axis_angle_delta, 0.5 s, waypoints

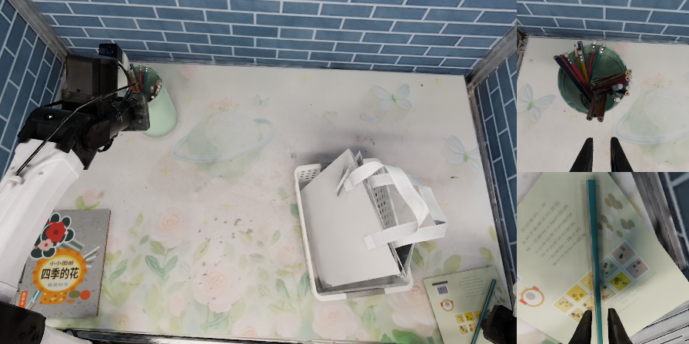R 108 -493 44, 8 -6 -100, -48 -88 2, 15. L 491 268 208, 64 5 -77, 8 -100 0, 16. Camera 147 -1 796, 34 1 -94, 6 -100 1

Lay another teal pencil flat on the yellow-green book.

right position: 0.0 0.1 3.2; rotation: -0.41 -0.91 0.08 4.4; gripper: 1.5
left position: 1.2 1.1 0.9; rotation: -0.01 -0.07 -1.00 5.0; gripper: 1.6
